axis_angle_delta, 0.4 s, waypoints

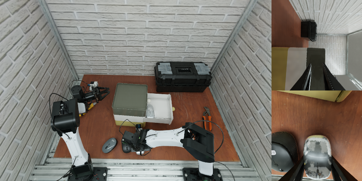R 154 30 17, 26 3 -97, 11 -99 0, 55. L 447 243 185, 42 -91 -1, 3 1 100, 30. Camera -122 59 880, 64 0 -77, 1 -100 1

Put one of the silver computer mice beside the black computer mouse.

right position: 0.6 -0.2 0.0; rotation: -0.31 -0.94 0.14 2.8; gripper: 4.0
left position: 0.0 0.0 0.0; rotation: 0.82 0.04 0.56 0.8; gripper: 3.0
